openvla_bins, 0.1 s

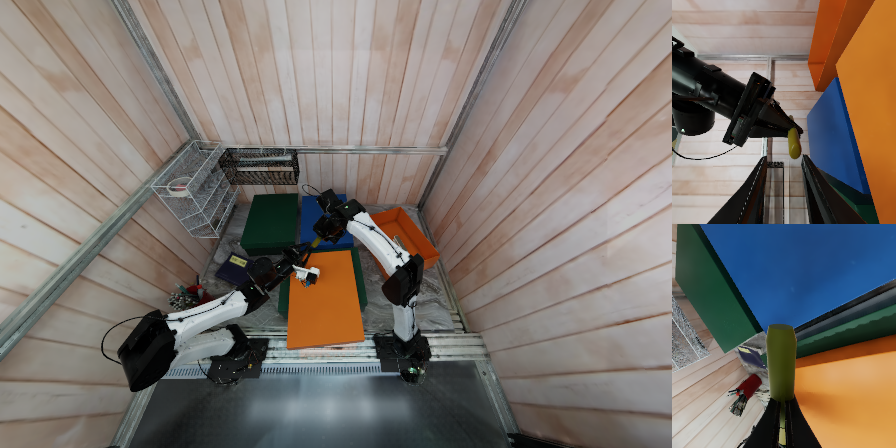R -60 50 789, -42 37 83, 75 65 9, 6. L -102 89 734, 68 -57 47, 0 64 77, 34. Camera 874, 0 -64 -77

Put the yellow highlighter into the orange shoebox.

137 128 130 131 127 119 0 125 127 129 124 131 122 118
